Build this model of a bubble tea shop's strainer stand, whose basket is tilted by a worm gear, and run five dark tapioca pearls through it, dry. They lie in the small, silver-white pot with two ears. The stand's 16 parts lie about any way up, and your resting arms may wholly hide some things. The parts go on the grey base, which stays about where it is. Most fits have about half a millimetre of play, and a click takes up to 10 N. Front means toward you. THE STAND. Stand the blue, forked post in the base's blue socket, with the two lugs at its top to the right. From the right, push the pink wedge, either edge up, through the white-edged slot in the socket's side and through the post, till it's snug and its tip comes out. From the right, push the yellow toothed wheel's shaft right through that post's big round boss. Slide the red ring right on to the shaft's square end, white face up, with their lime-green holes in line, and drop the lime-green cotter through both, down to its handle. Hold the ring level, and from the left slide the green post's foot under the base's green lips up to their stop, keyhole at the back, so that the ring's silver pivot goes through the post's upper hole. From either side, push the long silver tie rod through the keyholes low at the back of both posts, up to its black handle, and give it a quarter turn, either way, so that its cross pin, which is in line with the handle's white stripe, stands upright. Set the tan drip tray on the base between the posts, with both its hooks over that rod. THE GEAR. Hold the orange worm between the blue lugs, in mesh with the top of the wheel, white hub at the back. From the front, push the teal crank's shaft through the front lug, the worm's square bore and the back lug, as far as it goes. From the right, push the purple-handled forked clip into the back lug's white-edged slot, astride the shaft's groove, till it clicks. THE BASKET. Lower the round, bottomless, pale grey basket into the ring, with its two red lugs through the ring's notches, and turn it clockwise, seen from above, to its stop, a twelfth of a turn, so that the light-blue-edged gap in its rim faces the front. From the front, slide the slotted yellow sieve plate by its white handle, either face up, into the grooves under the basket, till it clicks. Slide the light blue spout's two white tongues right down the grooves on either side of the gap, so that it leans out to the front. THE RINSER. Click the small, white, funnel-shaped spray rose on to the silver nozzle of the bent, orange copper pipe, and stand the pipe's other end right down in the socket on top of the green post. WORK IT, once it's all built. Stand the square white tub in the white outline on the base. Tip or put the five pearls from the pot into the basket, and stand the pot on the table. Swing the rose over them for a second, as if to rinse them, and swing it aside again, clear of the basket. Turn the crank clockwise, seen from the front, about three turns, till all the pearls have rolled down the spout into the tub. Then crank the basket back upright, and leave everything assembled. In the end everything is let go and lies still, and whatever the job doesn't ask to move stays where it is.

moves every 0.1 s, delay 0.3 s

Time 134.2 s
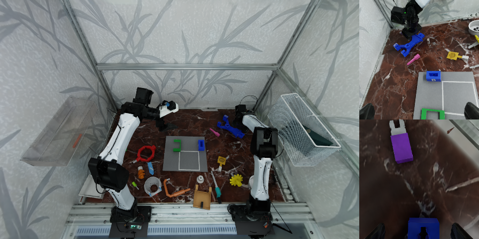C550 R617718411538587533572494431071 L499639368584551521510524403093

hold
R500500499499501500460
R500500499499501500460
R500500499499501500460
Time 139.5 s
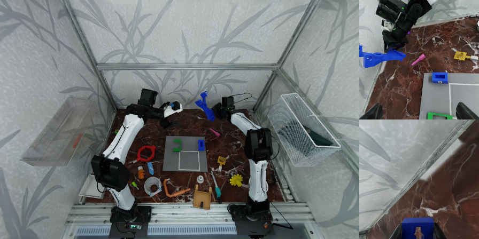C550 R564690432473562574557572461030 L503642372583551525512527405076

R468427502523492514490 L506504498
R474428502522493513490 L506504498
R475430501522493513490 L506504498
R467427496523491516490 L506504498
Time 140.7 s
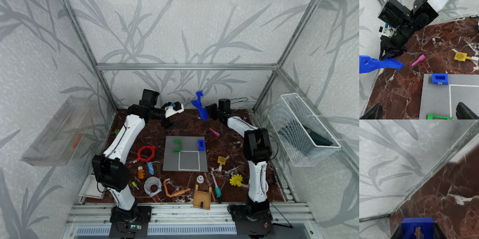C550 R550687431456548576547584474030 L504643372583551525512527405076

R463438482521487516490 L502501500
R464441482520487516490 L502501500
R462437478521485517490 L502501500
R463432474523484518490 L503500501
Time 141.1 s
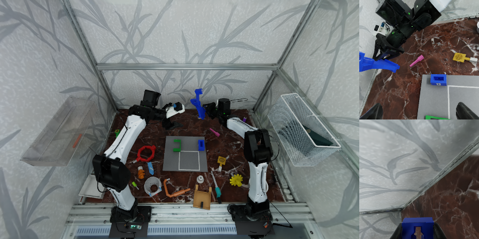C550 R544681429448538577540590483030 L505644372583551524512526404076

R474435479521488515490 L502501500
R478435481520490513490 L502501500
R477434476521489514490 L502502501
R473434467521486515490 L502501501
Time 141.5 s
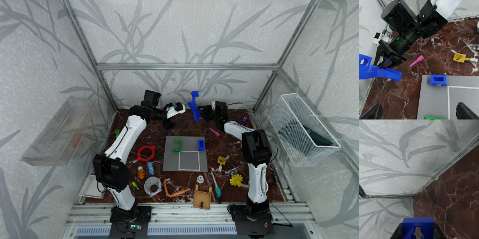C550 R534679423435527571531595492030 L506644372583551524512526404076

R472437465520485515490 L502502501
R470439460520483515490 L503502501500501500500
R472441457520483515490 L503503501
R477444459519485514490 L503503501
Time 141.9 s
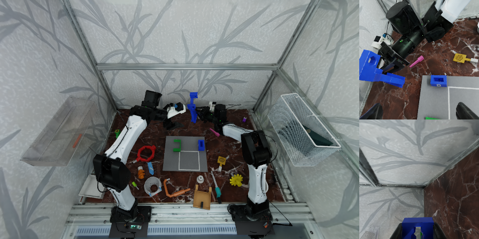C550 R527676417427517566522597499030 L507644372583551524512526404076

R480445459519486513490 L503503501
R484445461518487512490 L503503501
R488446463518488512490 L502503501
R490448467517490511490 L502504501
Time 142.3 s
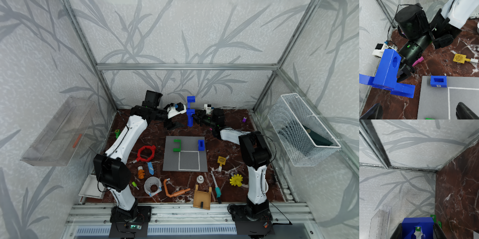C550 R519673407417507556512599506030 L507644372583550524512526404076

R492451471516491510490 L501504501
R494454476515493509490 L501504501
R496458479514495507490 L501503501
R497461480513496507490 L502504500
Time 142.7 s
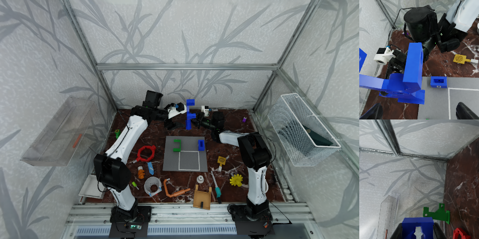C550 R515670400412500548506599511030 L508644372583550524512526404076

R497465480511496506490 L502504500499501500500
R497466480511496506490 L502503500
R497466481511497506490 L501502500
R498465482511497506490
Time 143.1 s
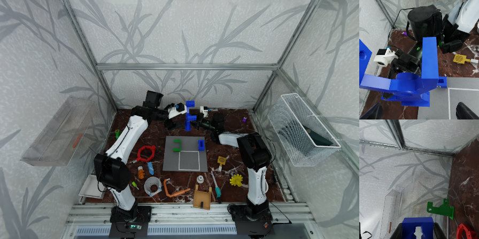C550 R513668397410496544502599514030 L508644372583550524512526404076

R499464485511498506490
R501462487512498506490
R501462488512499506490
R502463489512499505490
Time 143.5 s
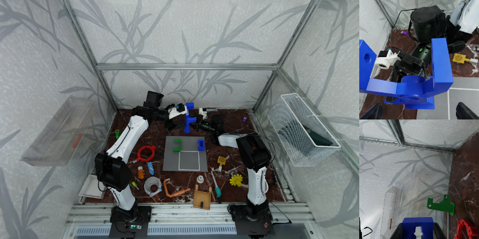C550 R512670394409496541501599513030 L508646372583551523511525404076

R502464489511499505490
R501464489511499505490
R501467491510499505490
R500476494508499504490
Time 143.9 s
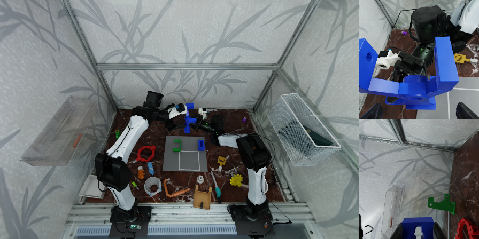C550 R512669393409495541500599514030 L508646372583551523511525404076

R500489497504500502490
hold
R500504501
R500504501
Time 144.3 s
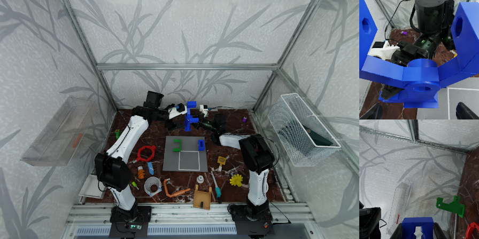C550 R512660391409487539496597523030 L508646372583551523511525404076

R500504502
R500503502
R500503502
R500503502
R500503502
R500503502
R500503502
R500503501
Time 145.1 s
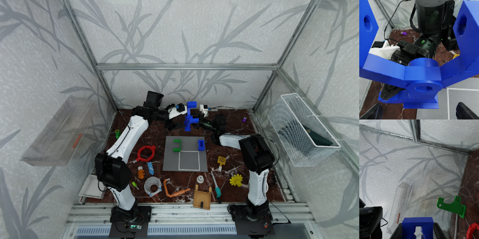C550 R512660390409487538496597524030 L508645372583550523511525404076

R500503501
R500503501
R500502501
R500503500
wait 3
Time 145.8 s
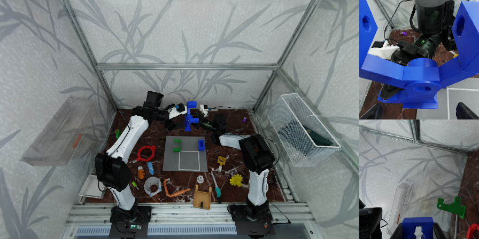C550 R512660391409487539496597523030 L508645372583550523511525404076

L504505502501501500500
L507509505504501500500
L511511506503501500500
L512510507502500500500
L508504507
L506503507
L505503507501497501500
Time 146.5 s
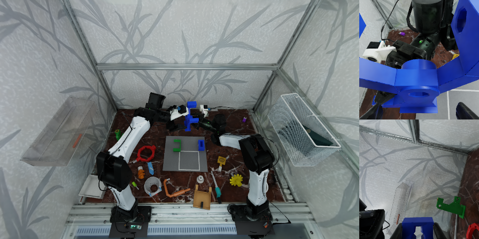C550 R512660391409487539496597523030 L510648372584550522510525404076

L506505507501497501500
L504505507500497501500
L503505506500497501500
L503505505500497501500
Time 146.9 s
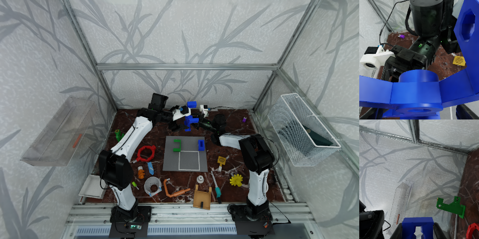C550 R512660391409487539496597523030 L514649373585549521508527404076

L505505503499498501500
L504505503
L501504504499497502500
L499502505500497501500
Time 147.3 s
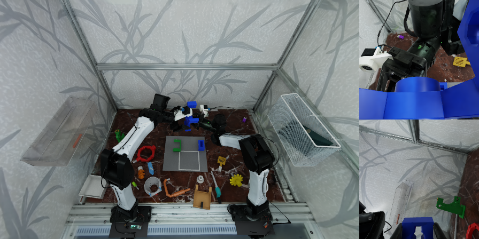C550 R512660391409487539496597523030 L516650373585549520507527404076

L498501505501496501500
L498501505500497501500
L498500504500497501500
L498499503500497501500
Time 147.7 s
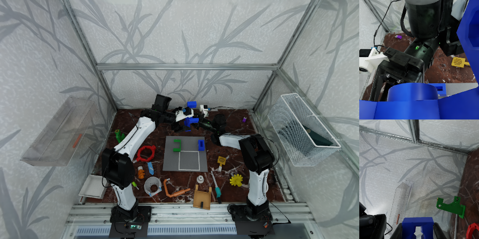C550 R512660391409487539496597523030 L517651372585549519506526404076

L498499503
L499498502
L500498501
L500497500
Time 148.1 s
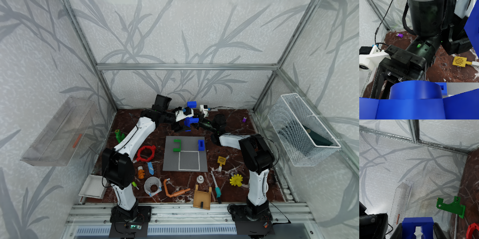C550 R512660391409487539496597523030 L516652373584550520508525404076

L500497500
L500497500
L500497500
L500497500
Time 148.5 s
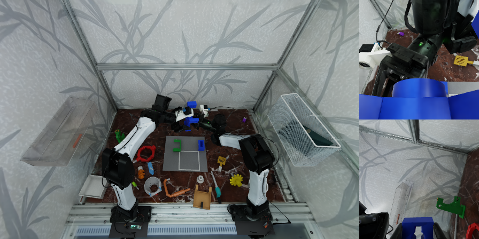C550 R512660391409487539496597523030 L516652374583551521509525404076

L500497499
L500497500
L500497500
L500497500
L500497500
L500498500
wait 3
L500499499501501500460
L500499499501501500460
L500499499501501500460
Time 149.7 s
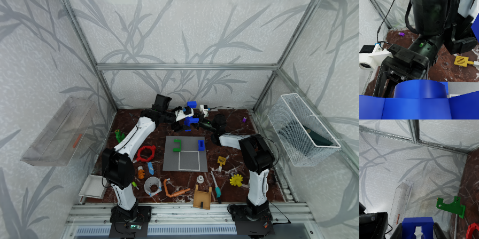C550 R512660391409487539496597523030 L516652374584551521509526404076

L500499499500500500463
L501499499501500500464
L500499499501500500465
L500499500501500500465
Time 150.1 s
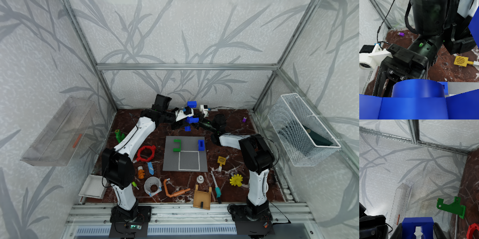C550 R512660391409487539496597523030 L516652374584551521509526404036

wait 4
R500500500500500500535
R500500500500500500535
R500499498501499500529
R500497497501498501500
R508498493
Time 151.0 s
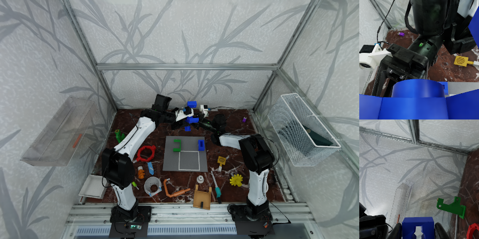C550 R512660391409487539496597523035 L516652374584551521509526404036

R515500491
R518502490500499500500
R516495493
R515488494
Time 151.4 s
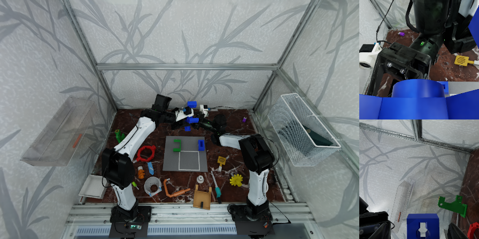C550 R512660389408486537495597524064 L516652374583551522509526404036

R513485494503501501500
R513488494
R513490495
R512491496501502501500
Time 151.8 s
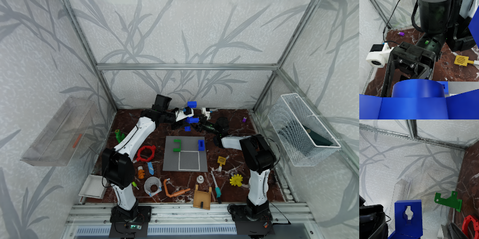C550 R516664388408488537496598522064 L516652374583551522509526404036

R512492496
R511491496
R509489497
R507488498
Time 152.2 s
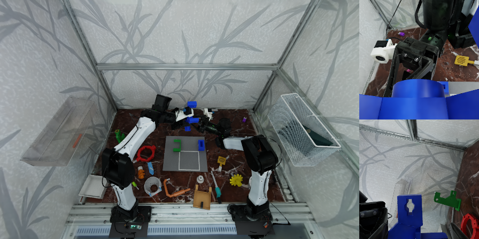C550 R519664387408488538496598522064 L516652374583551522509526404036

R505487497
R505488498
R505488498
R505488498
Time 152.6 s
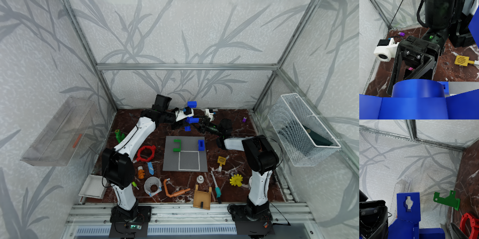C550 R521665387408488538496598521064 L516652374583551522509526404036

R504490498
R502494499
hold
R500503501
